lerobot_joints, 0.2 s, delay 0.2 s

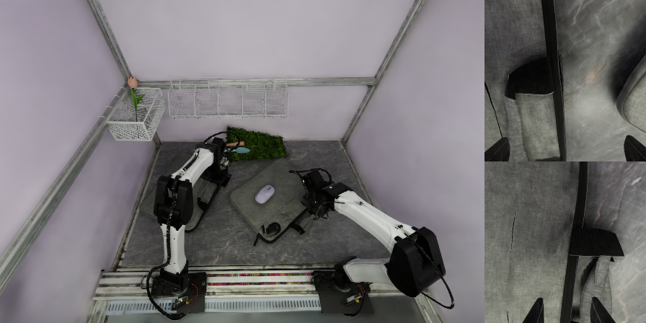R joints 25 76 53 -49 12 68, 270 -228 101, 34 -9 -93, -69 -69 -19, 34. L joints -22 116 100 -68 -1 8, 398 180 97, 9 -2 -100, -42 -91 -2, 88. Camera -119 72 875, 64 -1 -77, -2 -100 0
{"right_j1.pos": 25.2, "right_j2.pos": 76.2, "right_j3.pos": 53.1, "right_j4.pos": -49.3, "right_j5.pos": 12.5, "right_j6.pos": 68.0, "right_grip.pos": 38, "left_j1.pos": -21.5, "left_j2.pos": 116.1, "left_j3.pos": 100.4, "left_j4.pos": -67.7, "left_j5.pos": -0.6, "left_j6.pos": 7.8, "left_grip.pos": 96}

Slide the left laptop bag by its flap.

{"right_j1.pos": 25.2, "right_j2.pos": 75.7, "right_j3.pos": 50.3, "right_j4.pos": -58.0, "right_j5.pos": 8.2, "right_j6.pos": 66.2, "right_grip.pos": 38, "left_j1.pos": -16.4, "left_j2.pos": 112.1, "left_j3.pos": 99.1, "left_j4.pos": -70.6, "left_j5.pos": 0.8, "left_j6.pos": 12.8, "left_grip.pos": 96}
